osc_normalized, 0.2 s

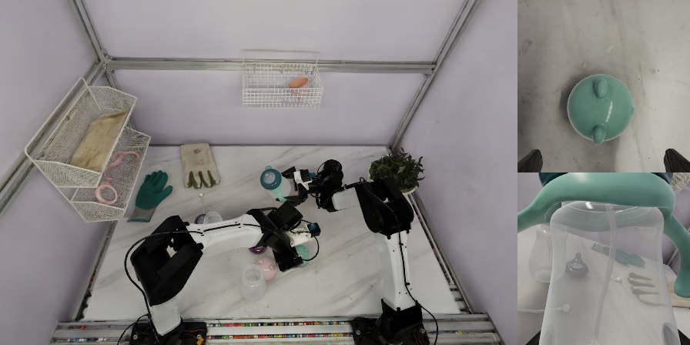R 419 -15 126, -8 100 -1, 95 8 31, 78. L 213 -46 72, 10 -45 -89, -97 -23 1, 88. Camera -143 82 870, 65 -3 -76, -2 -100 2

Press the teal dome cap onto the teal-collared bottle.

[0.000, 0.000, 0.000, 0.000, 0.000, 0.000, 0.19, 0.024, -0.053, -0.090, -0.004, -0.001, 0.002, -0.88]
